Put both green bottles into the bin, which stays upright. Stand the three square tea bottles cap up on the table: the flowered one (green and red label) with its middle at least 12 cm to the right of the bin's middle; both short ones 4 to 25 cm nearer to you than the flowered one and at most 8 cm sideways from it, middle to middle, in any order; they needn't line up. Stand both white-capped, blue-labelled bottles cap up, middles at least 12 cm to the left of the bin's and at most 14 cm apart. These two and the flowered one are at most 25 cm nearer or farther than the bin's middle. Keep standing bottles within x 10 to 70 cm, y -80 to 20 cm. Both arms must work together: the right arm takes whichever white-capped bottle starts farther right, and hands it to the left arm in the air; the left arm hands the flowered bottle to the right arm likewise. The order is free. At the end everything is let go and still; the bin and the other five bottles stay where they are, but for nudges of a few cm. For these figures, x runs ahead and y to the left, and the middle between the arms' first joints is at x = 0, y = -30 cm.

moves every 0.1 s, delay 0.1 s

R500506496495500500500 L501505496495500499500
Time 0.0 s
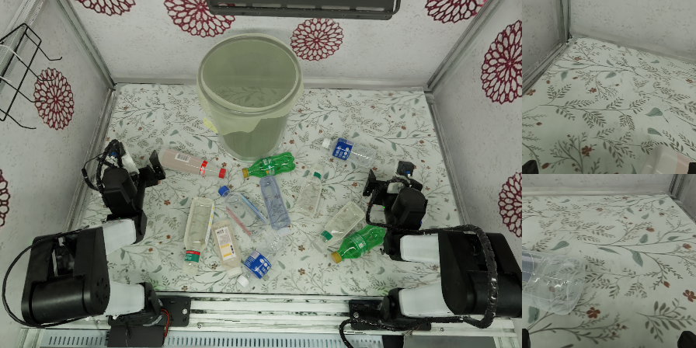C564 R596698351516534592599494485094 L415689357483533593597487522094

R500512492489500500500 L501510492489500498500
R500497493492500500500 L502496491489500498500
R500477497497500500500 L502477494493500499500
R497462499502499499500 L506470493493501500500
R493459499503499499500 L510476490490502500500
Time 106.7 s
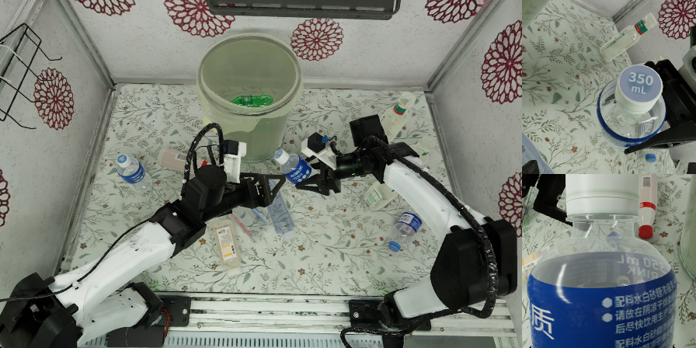C564 R527673336414551502513518598058 L507662330577534553558428462093

L501494498503501498500
hold
hold
hold
L500502499
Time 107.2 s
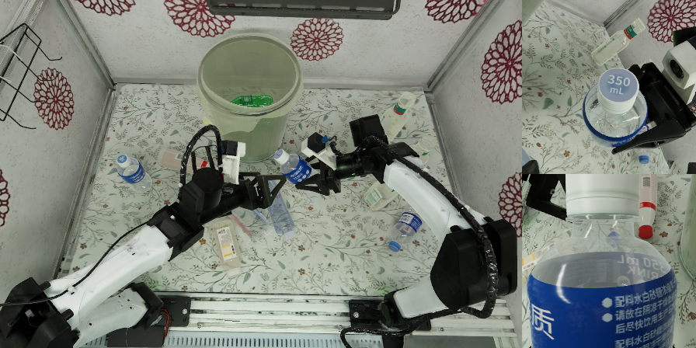C564 R527673336414551502513518598058 L507660329579530554556428459093

L500502499
L500502499
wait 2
L511500510502500499500
L523499519505500498500
L522498519505500498500
L523494521505499497500
L521486521506499496500
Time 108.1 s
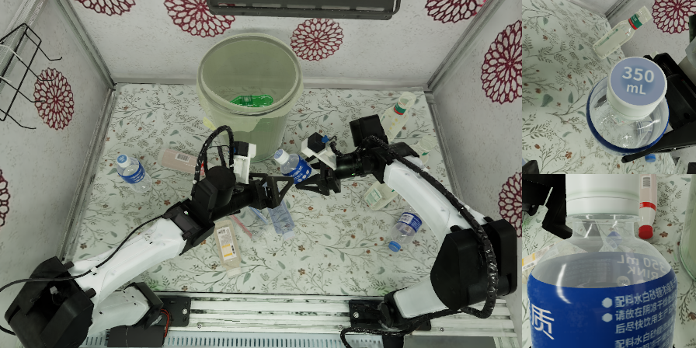C564 R527673336414551502513518598058 L513666331580532551556428458093

L522487523505498496500
L519492520504498498500
L515494517503498498500
L512493515503498498500
L511493514503498498500
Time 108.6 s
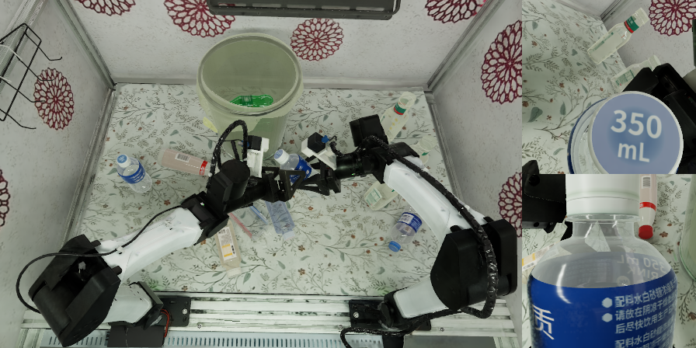C564 R527673336414551502513518598058 L519666335580531551555429456093

L510493513502498498500
L510493513502498499500
L509493513502498499500
L509494512502498499500
L507494510502498499500
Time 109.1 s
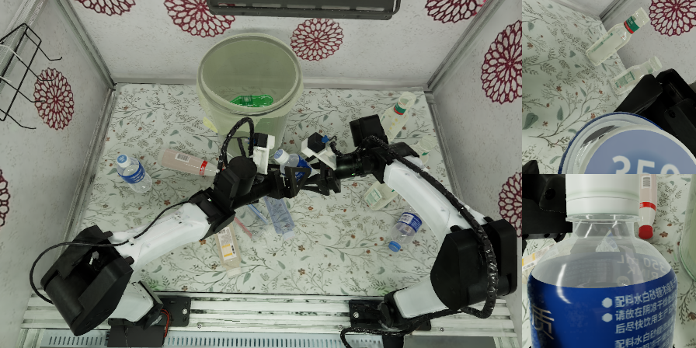C564 R527673336414551502513518598058 L523667338581531550555429456093

L505494509502498499500
L503492509502497498500
L503491509502497498500
L503491509502497498500
L503492508502498499460
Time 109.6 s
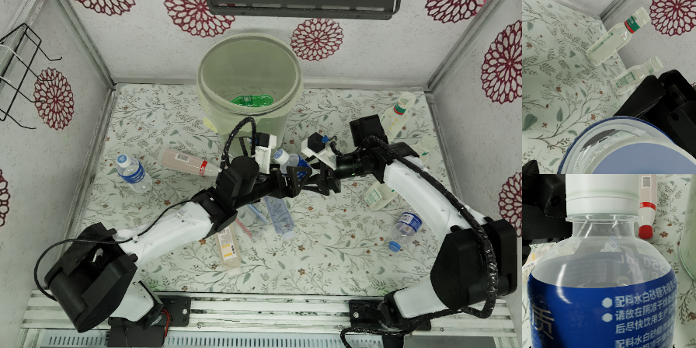C564 R527673336414551502513518598058 L524668339581531551555429456093

L502493506501498499460
L501496504501499499471
L500498503500499499486
L500498503500499499486
L499498503500499499487
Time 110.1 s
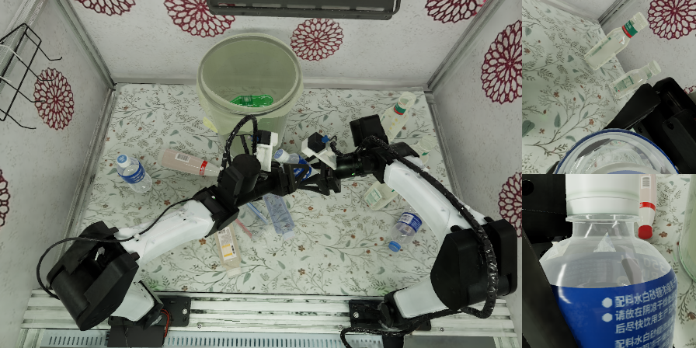C564 R527673336414551503513518598058 L525667340581529551554429455059

L499498503
L499498502
L500498502
L500498502
L500498502
L500498501
L500498501
hold
L500498501
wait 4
R499500499500500500533
R499500499500500500533
R500500500500500500522
R503500502 L499506495500502502490
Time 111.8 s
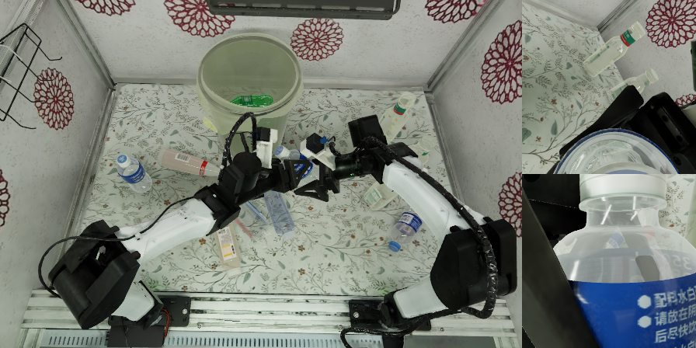C564 R526673336414551501512518598090 L525664341580527554554428456059

R503500502 L499509494499502503490
R503500502 L499510494499502503490
R503501499499500500500 L499509494499502503490
R503502495499499499500 L498509495499502503490
R509500490497497499500 L498508496499502503490
R515498485496496499500 L499506496
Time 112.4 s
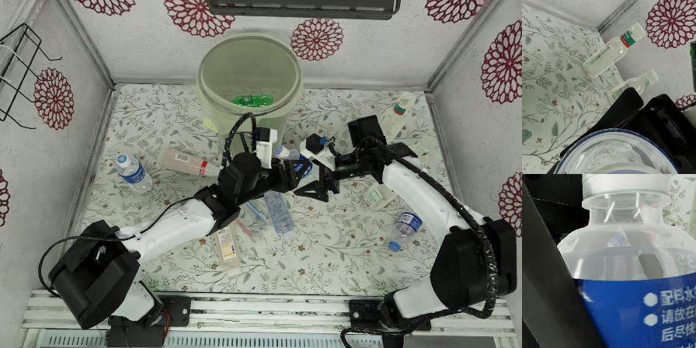C564 R526674335414552501512518598090 L525665341580527554554428456059

R526489486497496500500 L500504496
R532477490499496501500 L500503496498501501490
R525475492501496502500 L499502498
R526474491501496502500 L492501495499500502490
R528476490499496502500 L486499490499500502490
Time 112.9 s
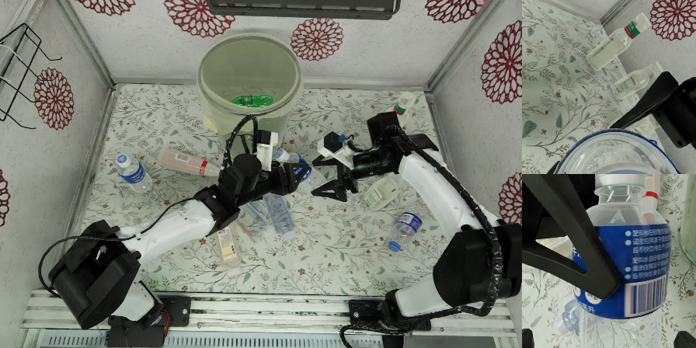C564 R536670334415553499512519597090 L525667340580530552555429457059

R524478491498497502500 L486497490
R527477496498498503505 L479496486500500504490
R527481497497499503504 L470499486500500507490
R522484498497499503500 L470502487499499507490
R519486500498500503500 L465502493500497509490
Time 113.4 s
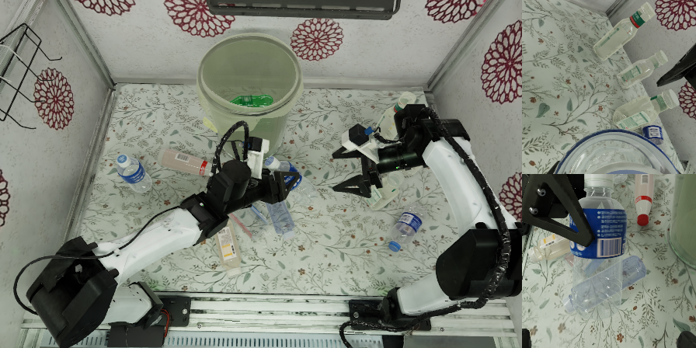C564 R548661334415553502512516598093 L517667334578535551559432457059

R514488501498499502500 L461503496501496511490
R513488505498500502500 L455505498501495513490
R509492504497500502500 L452504500502495515490
R505497500497500502500 L453504502502495516490
R501500498496499502500 L453507503502495516490
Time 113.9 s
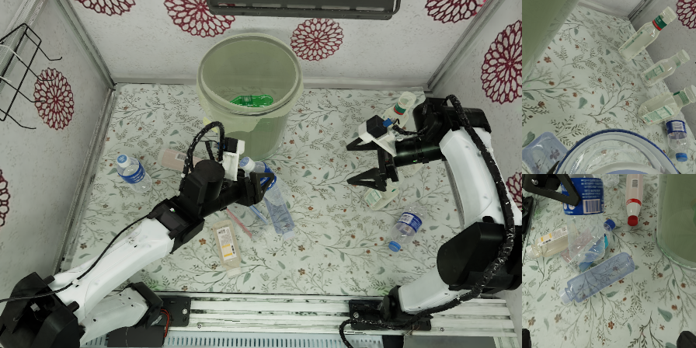C564 R554656336415553504513513598093 L503666333572541556568440458059

R500501499496499502500 L453509504502494516490
R500500499496500502500 L452508504502494516490
R500500500496500502500 L453508504502494516490
R500500500497500502500 L452509505502494516490
L453510506503494516490
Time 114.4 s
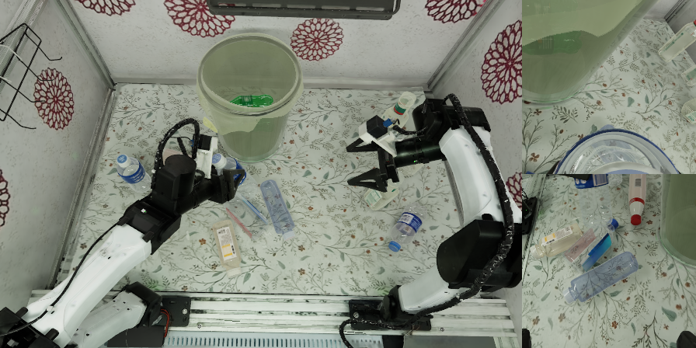C564 R554656336415552502512516598093 L483666336557550565582457462059

L452510506503494516490
L452510506503493517490
L452509506503493517490
L452508506503493517490
L466507504502495512490
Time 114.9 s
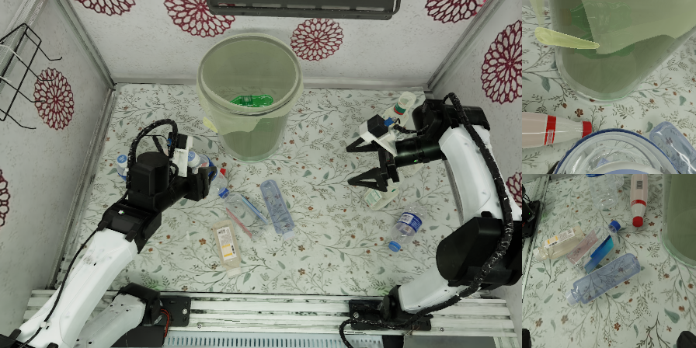C564 R554656336414551502512517598093 L465668339541556572591474468059

L466507504503494512490
L463507505503493512490
L455506507504490513490
L454509508505489513490
L456513508506490512490
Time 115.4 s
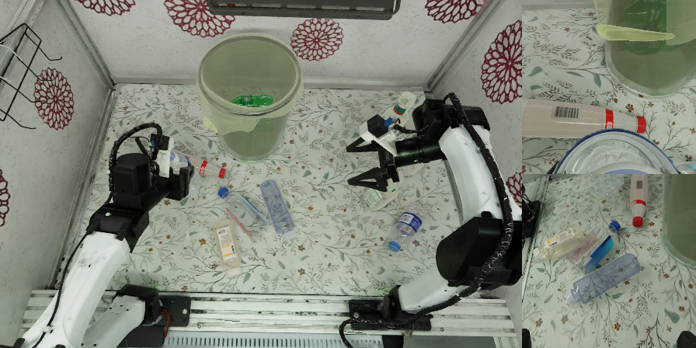C564 R554656336414551502512517598093 L450672341525559576597489476059

L468509508506492509490
L478511508506495506490
L488511508506497504490
L490513507505497502490
L493512506502497501490
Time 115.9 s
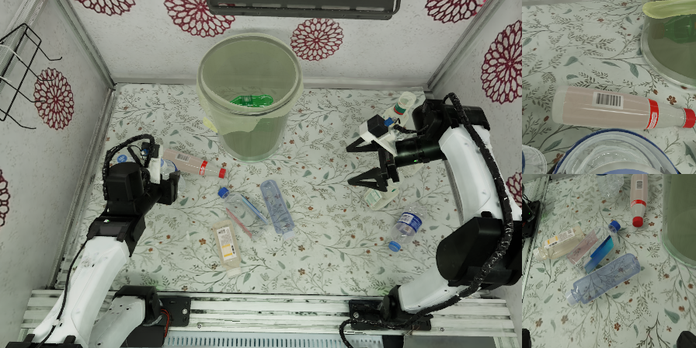C564 R554656336414551502512517598093 L441680341515559579598498482059

L494507506502497501490
L495505505502497501490
L495506503
L495507502501498500490
L496506503
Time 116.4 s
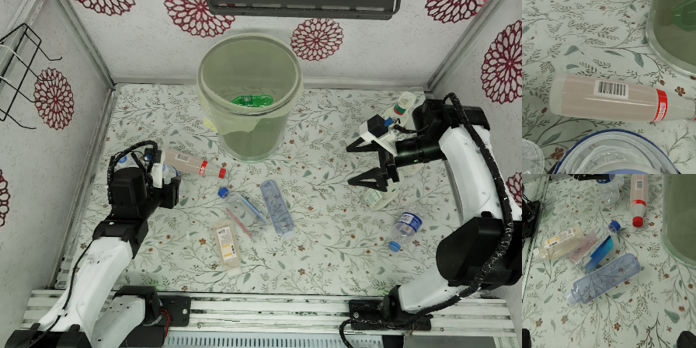C564 R554656336414551502512517598093 L440686341514561578599499483059

L496505503500498500490
L497505503
L497503503
L497502503
L496500504
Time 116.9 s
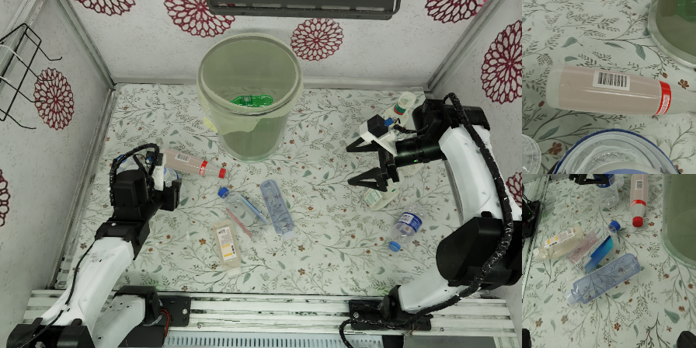C564 R554656336414551502512517598093 L440689340514562577599499483059

L496498504
L497498504
L496498504
L496498504
L497498503
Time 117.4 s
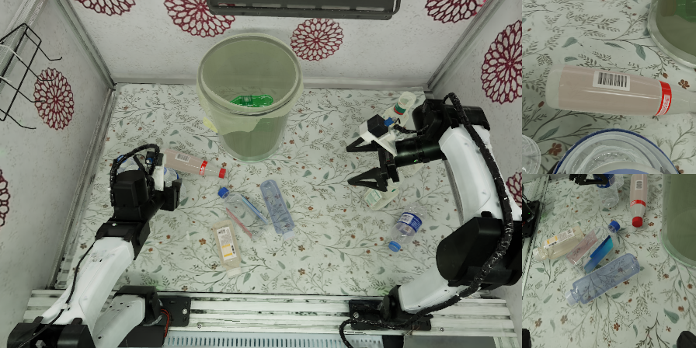C564 R554656336414551502512517598093 L440689340514562578599499483059

L497499502
L498499501
hold
hold
hold
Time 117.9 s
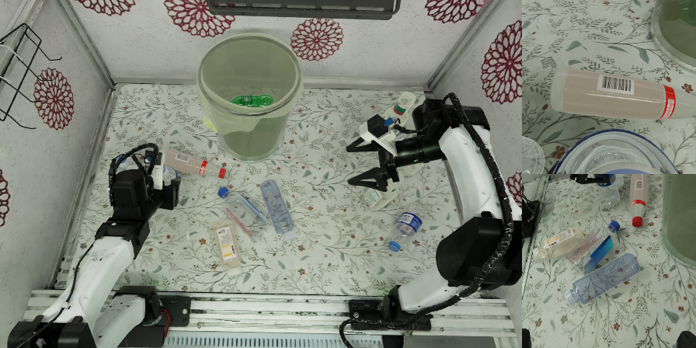C564 R554656336414551502512517598093 L439689341513561578599500484059

hold
L500501500499500500536
L500501500499500500536
L500500500499500500524
hold
hold
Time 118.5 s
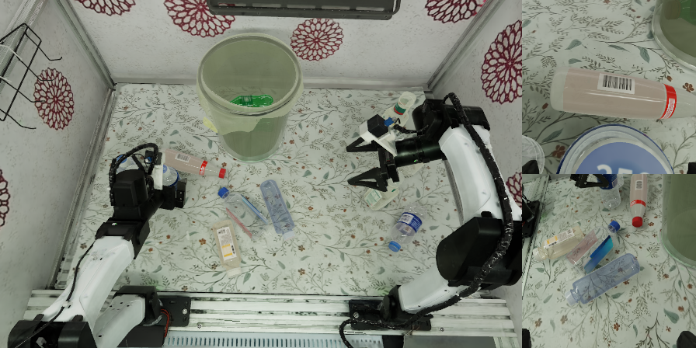C564 R554656336414551502512517598093 L439689341513561578599500484093

hold
L501504496497500500500
L501508493494500500500
L501509482491501500500
L501508472488502500500
L500489462491502500500
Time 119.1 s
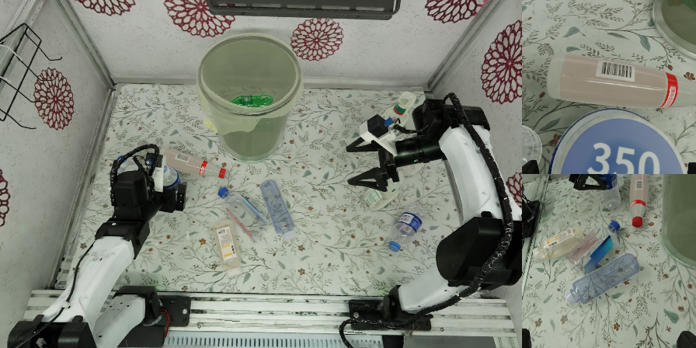C564 R554656336414551502512517598093 L439691339513564575599499484093

L498472456495502500500
L499456456498503499500
L499451457499503499500
L501449464498503499500
L502447471498503500500
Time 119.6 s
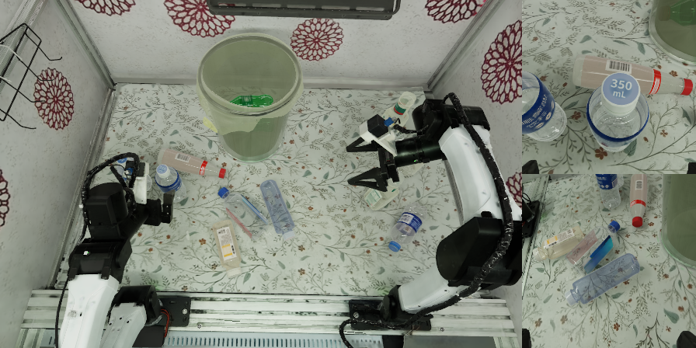C564 R554656336414551502512517598093 L436673325511562578599499487093

L503451481499504500500
L503453488501503500500
L504475492499504500500
L505492495497504500500
L505505495496504500500
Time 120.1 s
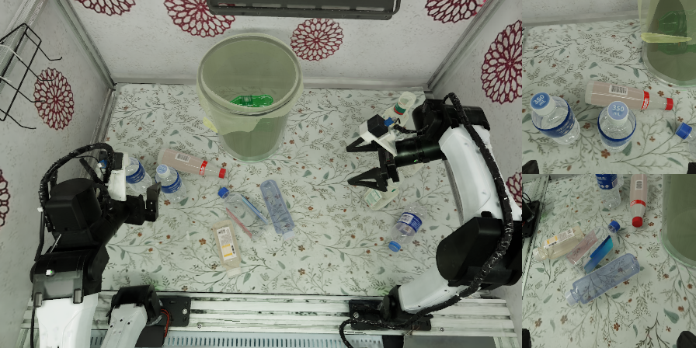C564 R554656336414551502512517598093 L435652321510557581599501487093

L505505496497503500500
L505501497499503500500
L504500498499503500500
L504499499
L504499499
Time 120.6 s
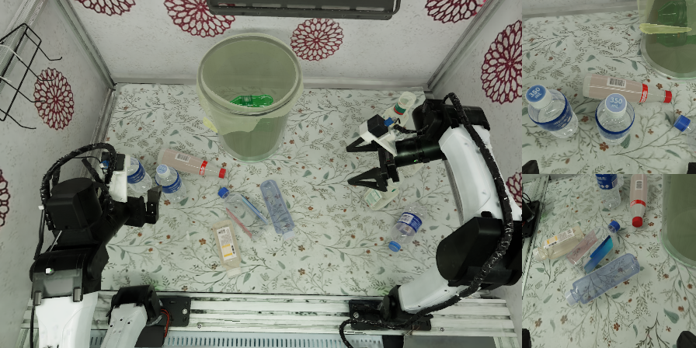C564 R554656336414551502512517598093 L435654319511561579599500486093

L502498500
L501497501
L500497501
hold
hold
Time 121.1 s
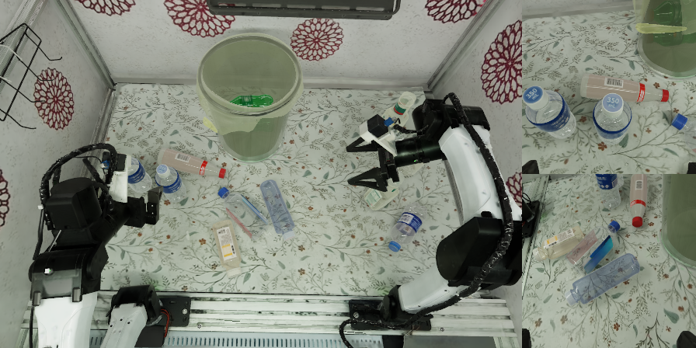C564 R554656336414551502512517598093 L436654319512560579599500485093

hold
hold
hold
hold
hold
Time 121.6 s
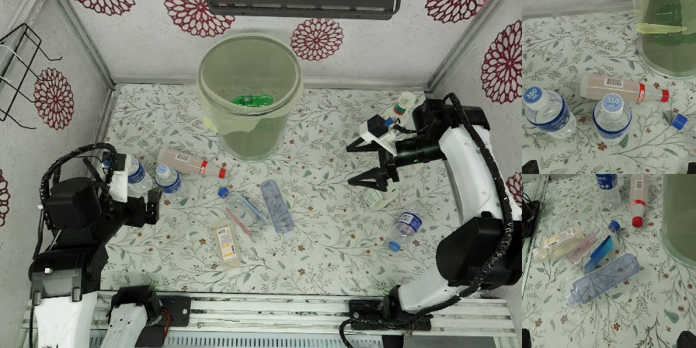C564 R554656336414551502512517598093 L436653319512560579599500484093

hold
hold
hold
hold
hold
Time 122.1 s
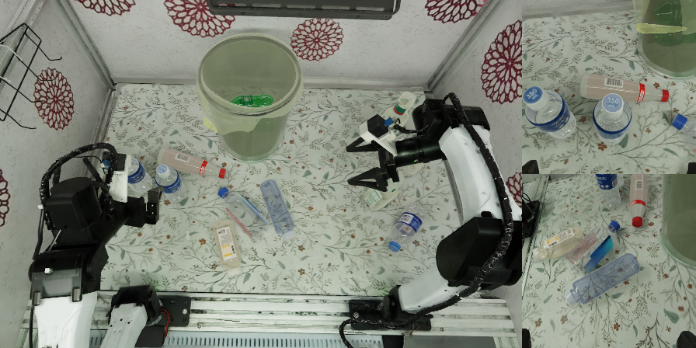C564 R554656336414551502512517598093 L436653319512560579599500484093

hold
hold
hold
hold
hold
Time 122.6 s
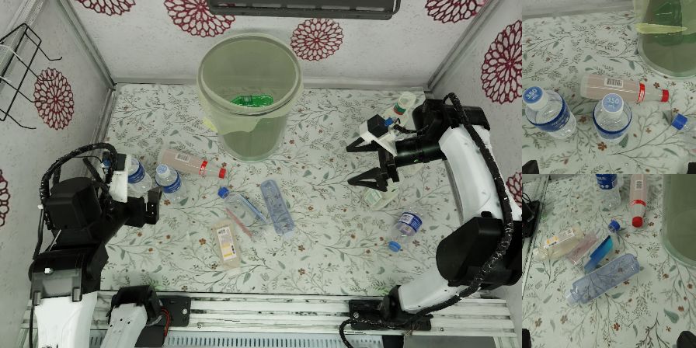C564 R554656336414551502512517598093 L436653319512560579599500484093

done
